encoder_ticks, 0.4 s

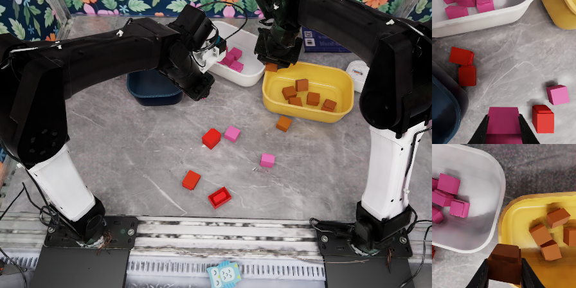R joints 28 118 105 -60 9 43, 424 -111 124, 31 -1 -95, -27 -96 -8, 34. L joints -34 99 74 -41 2 7, 336 73 113, 31 -24 -92, -66 -75 -2, 31. Camera -133 20 693, 48 2 -88, 3 -100 0
2370,3394,3240,1369,2152,2539,34,1667,3175,2892,1581,2067,2126,31

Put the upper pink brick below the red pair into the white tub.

2334,3333,3184,1396,2148,2495,19,1677,3276,3004,1671,2065,2101,19
